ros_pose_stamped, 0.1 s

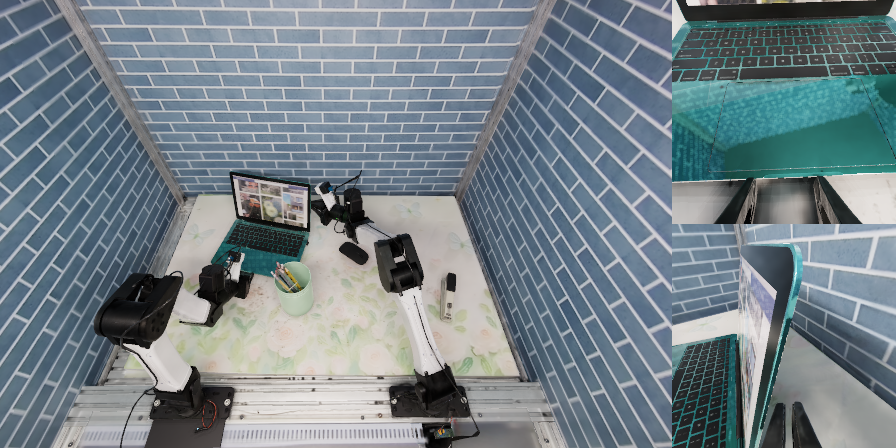R 606 19 113, 50 86 -15, 86 -51 -4, 6. L 375 243 13, 80 -22 -55, -27 -96 -1, 42. Camera -127 -58 886, 64 -1 -77, -1 -100 1
right_pose: {position: {x: 0.6062, y: 0.0191, z: 0.1131}, orientation: {x: -0.666, y: -0.366, z: -0.557, w: 0.336}}
right_gripper: {position: 0.0061}
left_pose: {position: {x: 0.3748, y: 0.2435, z: 0.0128}, orientation: {x: 0.873, y: -0.119, z: 0.468, w: 0.061}}
left_gripper: {position: 0.0418}

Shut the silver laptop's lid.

right_pose: {position: {x: 0.5387, y: 0.0528, z: 0.1399}, orientation: {x: -0.626, y: -0.449, z: -0.521, w: 0.368}}
right_gripper: {position: 0.0062}
left_pose: {position: {x: 0.3584, y: 0.2457, z: -0.0121}, orientation: {x: 0.898, y: -0.117, z: 0.420, w: 0.060}}
left_gripper: {position: 0.0410}
